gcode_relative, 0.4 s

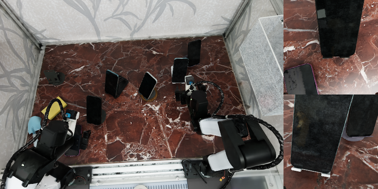R 381 -267 77, 92 -1 -40, 6 -98 18, 91. L 174 233 146, 56 -16 -81, -29 -96 0, 90. Camera 13 -34 864, 39 0 -92, -5 -100 -2

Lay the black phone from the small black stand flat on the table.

T2 G91 G1 X18.3 Y-13.9 Z-4.3 A-1.2 B-4.3 C0.2 S91.0
